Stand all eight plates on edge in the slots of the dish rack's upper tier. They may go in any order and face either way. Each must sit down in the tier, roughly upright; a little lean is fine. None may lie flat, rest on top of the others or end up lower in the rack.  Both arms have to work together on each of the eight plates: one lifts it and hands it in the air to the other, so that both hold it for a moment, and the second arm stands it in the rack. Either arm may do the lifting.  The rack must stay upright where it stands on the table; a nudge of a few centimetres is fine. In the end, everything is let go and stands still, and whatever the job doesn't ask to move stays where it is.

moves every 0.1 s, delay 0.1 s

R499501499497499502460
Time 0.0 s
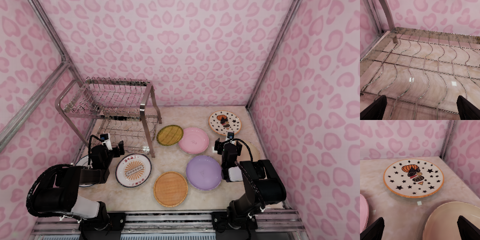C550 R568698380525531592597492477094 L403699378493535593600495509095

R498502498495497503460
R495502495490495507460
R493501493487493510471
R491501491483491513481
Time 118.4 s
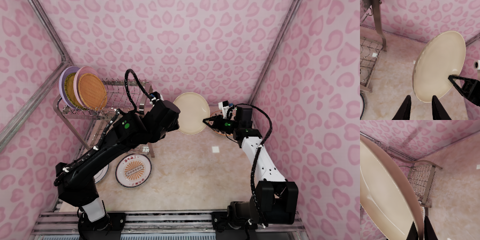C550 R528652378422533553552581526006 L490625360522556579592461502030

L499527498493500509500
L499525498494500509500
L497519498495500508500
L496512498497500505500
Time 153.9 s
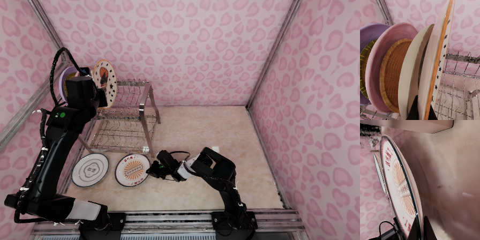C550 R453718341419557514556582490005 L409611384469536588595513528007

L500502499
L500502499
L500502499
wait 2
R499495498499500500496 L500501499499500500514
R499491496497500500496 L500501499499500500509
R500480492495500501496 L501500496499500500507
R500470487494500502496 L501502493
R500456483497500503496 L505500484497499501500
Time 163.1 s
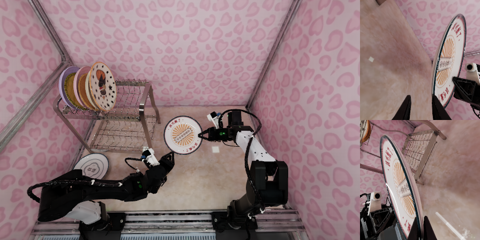C550 R523672369413544525550577539005 L488680348536525590544410507030

R491496487495495505496 L507477511503499491470
R491495488495496506496 L504482511502499493489
R491495489495496506496 L502486510502499495500
R491495489495496506496 L502486510502499495500
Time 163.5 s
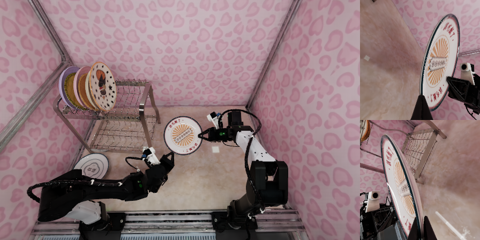C550 R523672369414544524550577539005 L490677348538522590541409505000

R491495489495496506496 L502486510502498495500
R491495489495496506496 L502486510502498495500
R491495489495496506496 L502486509502499495500
R491495489495496506496 L503486509502499494500
R491495489495496506496 L503486509502499495500
R491495489495496506496 L503486509502499495500
R491495489495496506496 L503486509502498495500
R491495489495496506496 L502486509502498495500
R491495489495496506496 L503486509502499494500
R491495489495496506496 L503486508502499494500
R491495489495496506496 L503486508502499494500
R491495489495496506496 L503485508502499494500
R491495489495495506496 L503485508502499494500
R491495489495496506496 L503485508502499494500
R491495489495496506496 L502485508502498494530
R491495489495496506496 L502485508502498495530
R492495489495496506496 L501487505502499496520
R493495490495496506495 L497493502
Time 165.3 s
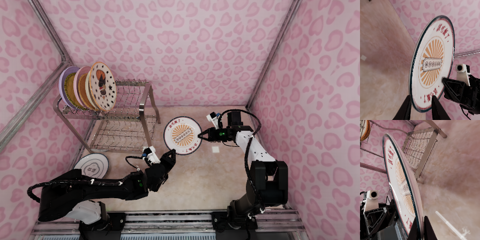C550 R523672369414544524550577539005 L491675349539520590538408504029

R493495490495496506495 L493492493
R493495490495496506495 L490491485
R493495491496496506495 L489491485
R495494496498497505495 L489492486500497498500
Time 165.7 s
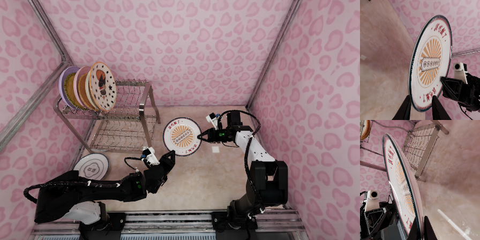C550 R521672367412543521548580537005 L490674346540519589538407503030

R498496500500499503495 L489496487499497499500
R499497502 L489498487
R501498505 L489500488
R503499507504501499495 L490503490
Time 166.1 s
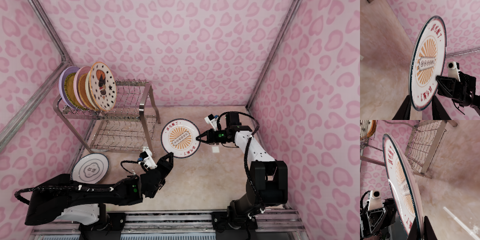C550 R520671364410541516544583535005 L488671342540518590536407502030

R509505514506505495495 L490503491
R512508518507506492495 L491501490
R511509517506506492495 L491499490
R510509515505506492495 L491499489
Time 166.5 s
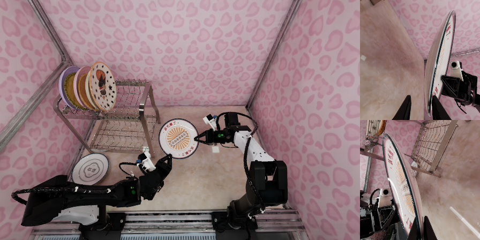C550 R517668362407534511536586535005 L487671340539519590537407504030

R509510513504505492495 L492499491
R507509510503504493495 L493500494
R505508507502503494495 L493501496
R503505504501502495495 L494501497
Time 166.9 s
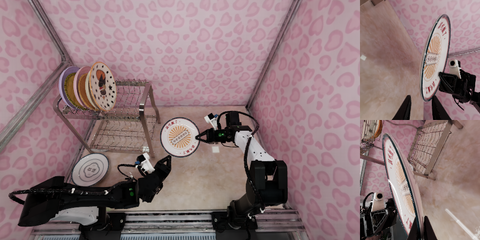C550 R519670365409537516541584537005 L486671338539519590537407504030

R502503502501501497495 L494500497
L495500497
L496500497
R499498499 L498500499
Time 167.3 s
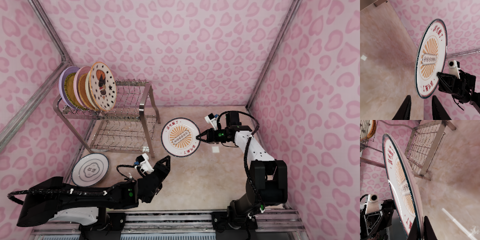C550 R520671366410541518544582537005 L485671338538519590537407504030

R499498499 L499501500
R499498499
hold
hold
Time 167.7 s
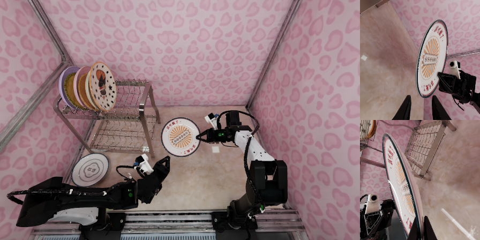C550 R520671366410541518544581537005 L484671338538519591537407505030

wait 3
L501501501501500499500
L502502502501499498500
L505505505502497495500
L509506508503496493500
L511509511503495492500
L510506513503495491500
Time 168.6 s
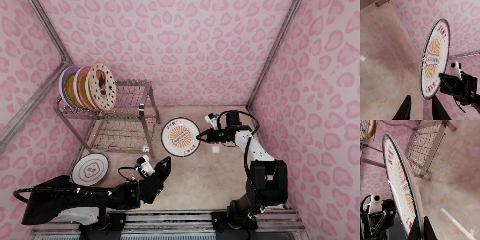C550 R520671366410541518544581537005 L486674338536518592535406504030

L511500518503496491500
L509496523503497492500
L510494524502498493500
L511490516502500494500
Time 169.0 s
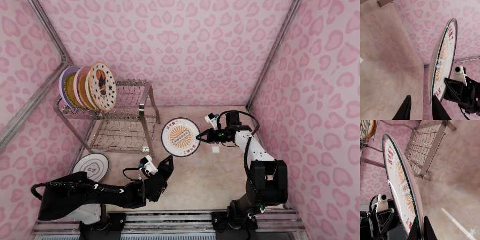C550 R520671366411541518545581537005 L487678343532515593531405505030

L513490513502501495500
R498500497 L511492514502501497500
R498501497 L512492516502501497500
R497501495 L512491516502502497500
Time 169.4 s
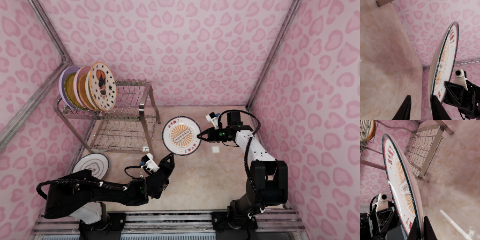C550 R521671367411541520546580538005 L488678345531514594529405505030

R496501493497498502496 L512491516502502497500
R495501491496498502496 L511490514502502496500
R495501491495498502496 L512489514502502496500
R494501490495497503496 L512488514502502496500
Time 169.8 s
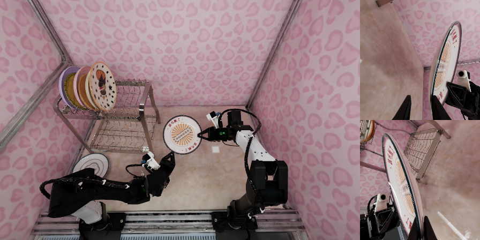C550 R522671369412542523548578540005 L489679348531515594530405505030

R494501489495497503496 L512487514502502496500
R494500490495497503496 L511488512502502496500
R502501502 L509494506502502498500
R507503508503503498496 L508497504
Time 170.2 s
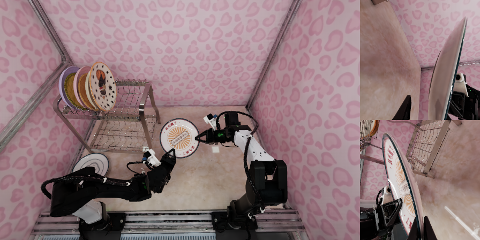C550 R518670364409539514542584535005 L490677351532514594527404505030

R507502509504503498496 L508497504501502499470
R505502508504503498496 L507497504501502499470
R505500508503502499496 L504502503500501501488
R503499507503502499496 L502502502500500500494
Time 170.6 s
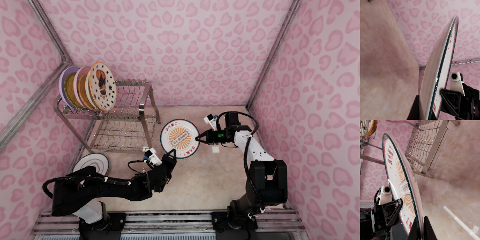C550 R519671364410540515543583536005 L492676351534512593527404503007

R502498506503502499496 L501502501500500500494
R501498506503501499496 L500502500499500500494
R501498505
R501498504
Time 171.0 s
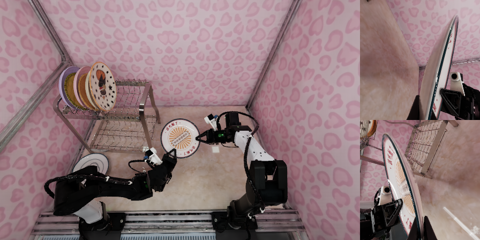C550 R519671364410540516543583536005 L492676352534512593527404502007

R501498504
R501498504
R501498504
R501498504
R501498503
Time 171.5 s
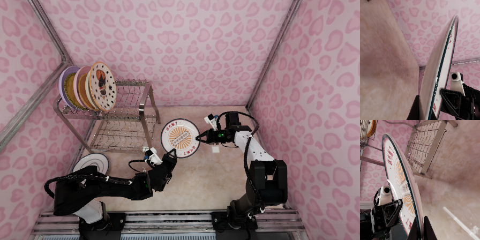C550 R519671364410540516544583535005 L492676352534512593527404503007

R501498503
R501498503
R500498503
R500498503
R501498503
R501498503
R501497503502500500528
R501497503502500500528
R503498499500500500519
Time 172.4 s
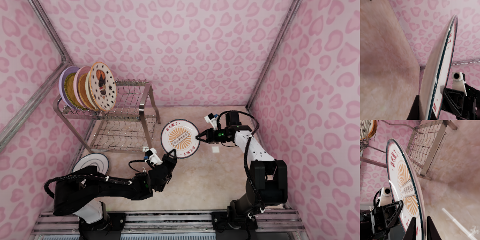C550 R520671365410540517544582537012 L492677352534513593527404504007

R503508487492499500500 L502489501503500498494
R513506482489499500500 L502489501504500498494
R524503480488499501500 L502489502504500498494
R534505478487498501500 L502488502503500497494
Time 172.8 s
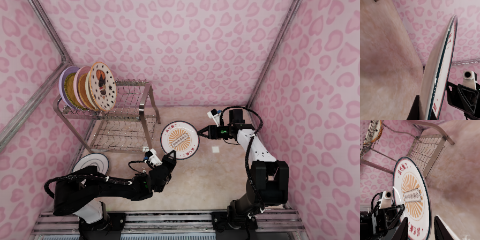C550 R522667370411538523545577546032 L491679351533516593529405506007

R537512475484497501500 L502487502503499497494
R523518472481496501500 L502489501502499497494
R507521467479495501500 L501482504503498499494
R496519465479495501500 L500474506503497502494
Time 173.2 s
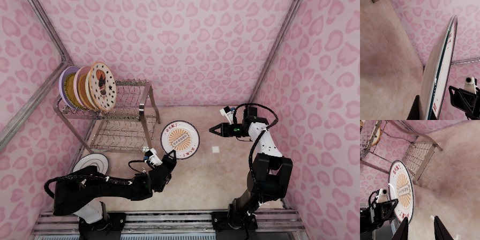C550 R538664371412540527548574547032 L491678351533515593531405505007

R485520466479495500500 L499461509503496506494
R478523468478496498500 L497452510504495509494
R471526466477497497500 L493449512504493513494
R469527464477498495500 L489453514503492516494
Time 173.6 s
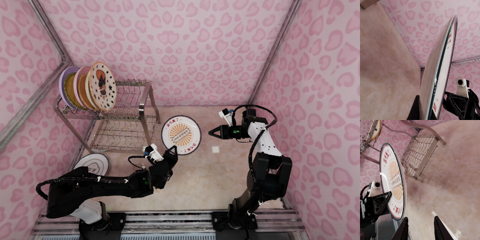C550 R535666368411541522546575547032 L493667353531513594535406501007

R476523467479500495500 L489468512501493516494
R477522469480502495500 L487470511501493517494
R475525468479503494500 L486468511501493518494
R473527467479503494500 L486464511501493517494
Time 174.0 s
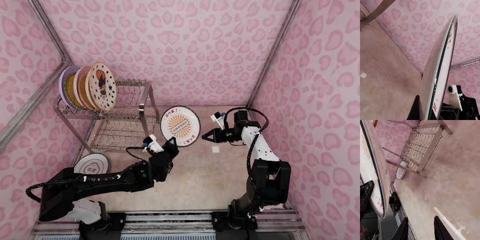C550 R527668363412544518547576545032 L491656356525514596547412501007

R469527467479503494500 L484456512502493515494
R467529467480504493500 L482454511503493515494
R466530467480505492500 L481456511502493516494
R466531467481506492500 L480457510502493516494
